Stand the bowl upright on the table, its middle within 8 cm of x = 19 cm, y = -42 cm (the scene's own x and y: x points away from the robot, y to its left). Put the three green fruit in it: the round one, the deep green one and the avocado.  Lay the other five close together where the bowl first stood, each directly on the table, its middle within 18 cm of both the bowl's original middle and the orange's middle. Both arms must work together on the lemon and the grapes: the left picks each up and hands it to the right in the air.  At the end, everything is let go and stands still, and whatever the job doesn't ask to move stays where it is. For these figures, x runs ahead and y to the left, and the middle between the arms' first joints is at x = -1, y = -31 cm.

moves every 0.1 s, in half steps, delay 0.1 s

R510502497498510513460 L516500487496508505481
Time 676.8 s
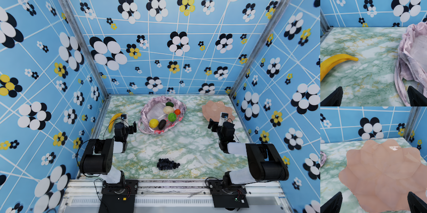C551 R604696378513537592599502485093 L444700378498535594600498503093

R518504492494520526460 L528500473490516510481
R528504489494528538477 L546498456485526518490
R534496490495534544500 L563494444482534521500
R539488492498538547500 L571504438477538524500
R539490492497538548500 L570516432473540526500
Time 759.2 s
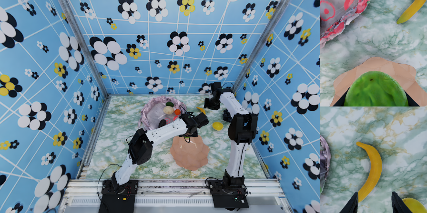C551 R592695405497596529598508482047 L545690351509591540600491497062

L539536435506520503490
L538546437506520503490
L537562452506520503490
L533570465505520502490
L526556485504514500490
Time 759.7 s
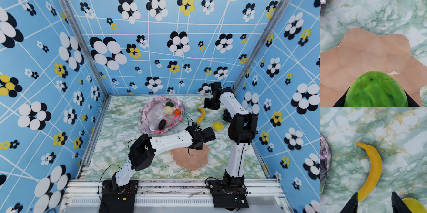C551 R592695405497596529598508482047 L552696336512591540598494483062

L521556497504512500490
L521556504506512499490
L517564502505512502490
L514564504504510503490
L516556505504508503490
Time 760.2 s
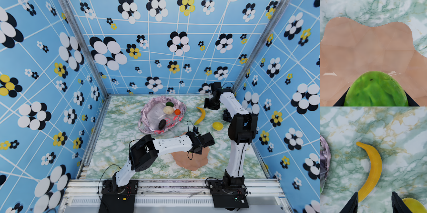C551 R592695405497596529598508482047 L553704334515590540597494477062

L515556506502506503490
L509554504501504506490
L504560503499504507490
L501568502499502510490
L498570501499502510490
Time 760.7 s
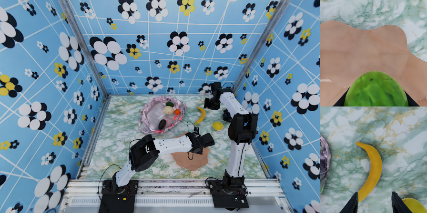C551 R592695405497596529598508482047 L556705335519589542596491475062

L501568502499502510490
L499568503499502510490
L499560503500502509490
L499558503499502510490
L497554502499502510490
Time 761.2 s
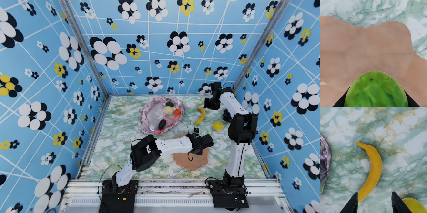C551 R592695405497596529598508482047 L556708335519589542596492475062

L498552501499502510490
L499550503500502509490
L499550503499502510490
L497544502499502507490
L496528500
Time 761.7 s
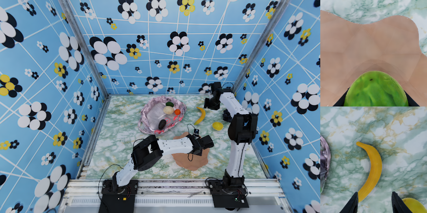C551 R592695405497596529598508482047 L556712335516590541596494474062

L498508501
hold
hold
hold
hold
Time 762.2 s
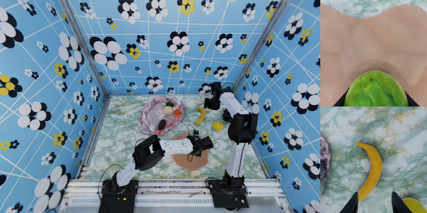C551 R592695405497596529598508482047 L556715335516590541596495473062

hold
L499498498498500501525
L497498499498500501525
L499498498498500501522
hold
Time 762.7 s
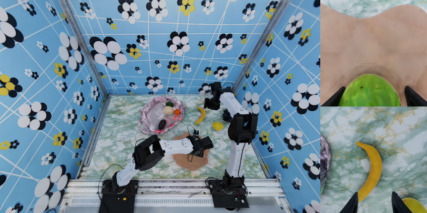C551 R592695405497596529598508482047 L556715335516590541596495473085

hold
hold
L499480494
L497460490
L494434485
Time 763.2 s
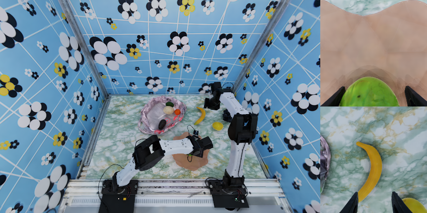C551 R592695405497596529598508482047 L555715335514590541596497473085

L495406482500500496500
L486388492497502495500
L476382502496502493500
L459402521494502497500
L445426533491504500500
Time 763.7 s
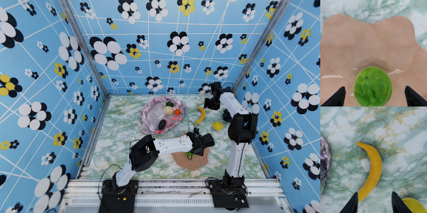C551 R592695405497596529598508482047 L552703334513591540596498473085

L439450547488504502500
L441462551488508502500
L448468550488510500484
L455468550489512497484
L457470551491512496491
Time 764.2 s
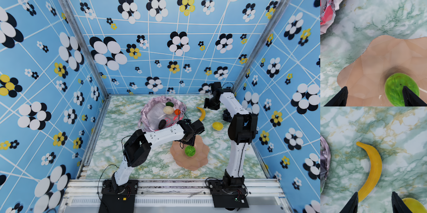C551 R592695405497596529598508482047 L539699345508594533596501474074

L458472553491512496500
L459474555493512495500
L461478554493512495500
L461484554491512496500
L462488555491512496500
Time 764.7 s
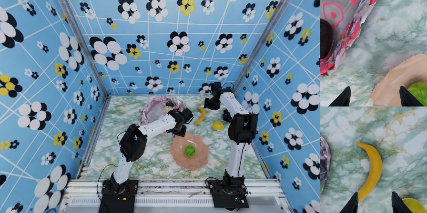C551 R592695405497596529598508482047 L528698358507596528596501471070

L461496558490512499500
L460508556487512501500
L458514553486512503500
L457514551485512502500
L474508531488510500500
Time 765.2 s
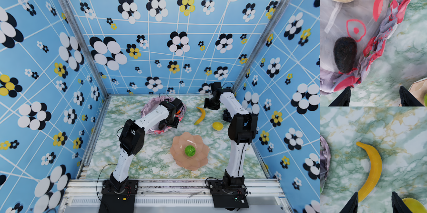C551 R592695405497596529598508482047 L518697372507597524595501469070

L478506526490510499500
L481506524490510499500
L485504527490508499500
L488506520493506499500
L485506515493504499500
